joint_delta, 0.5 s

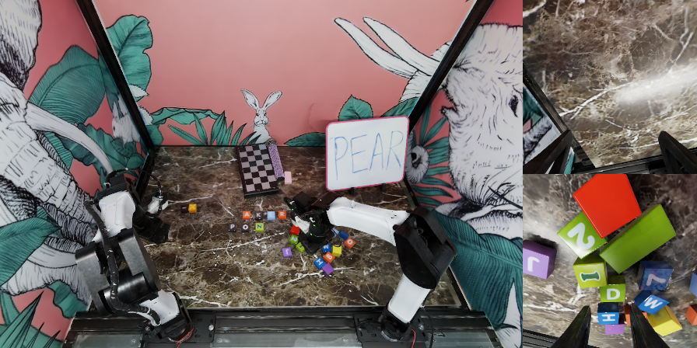R joints 41 103 68 -58 1 7, 229 -104 45, -3 -3 -100, 56 -83 1, 41. L joints 29 88 64 -62 3 47, 248 424 100, 8 -3 -100, -34 -94 0, 92. Camera -123 87 863, 64 -2 -77, -1 -100 2

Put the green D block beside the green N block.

R496501491524498514501 L500500500500500500501
